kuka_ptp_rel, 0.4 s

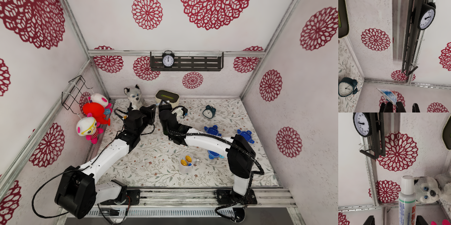R joints 55 110 85 14 46 98, 399 81 314, 98 18 -7, -8 0 -100, 37. L joints -25 72 45 20 -1 -92, 384 133 309, 92 -39 -10, 10 -1 99, 3. Camera -130 53 879, 64 0 -77, 0 -100 0

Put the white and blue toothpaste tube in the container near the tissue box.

R: PTP_REL {A1 -0.31, A2 -7.51, A3 -6.32, A4 -7.04, A5 -1.17, A6 -7.58}
R: GRIP(37.9)
L: PTP_REL {A1 1.30, A2 4.21, A3 7.26, A4 -12.12, A5 -0.65, A6 13.69}
L: GRIP(0.0)
